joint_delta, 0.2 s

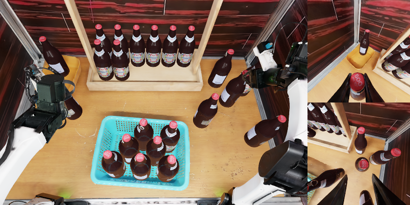R joints -22 103 104 -58 -24 -31, 440 -404 264, 61 20 -77, 29 -96 -2, 56. L joints -12 74 58 -16 -38 -27, 388 329 262, 76 48 -43, 56 -83 7, 29. Camera -7 -12 867, 48 -4 -88, -1 -100 3

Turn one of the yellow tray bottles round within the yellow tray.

R485528548461472436501 L500499477485433488471
